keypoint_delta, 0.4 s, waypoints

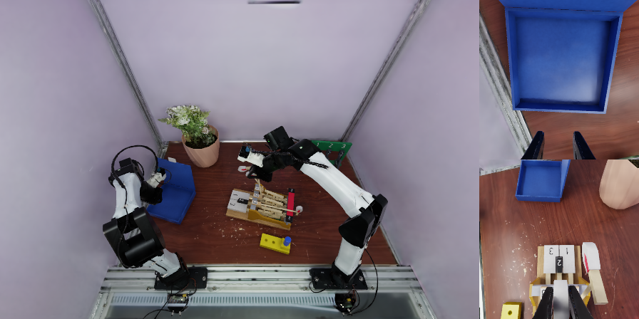R 35 607 436, -65 74 15, 23 1 97, 12. L -369 742 401, 6 98 19, 95 0 -30, 24. Camera 884, -1 77 64, 100 1 0

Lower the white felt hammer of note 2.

R621504474510509493507511484 L500499501501500499501501499
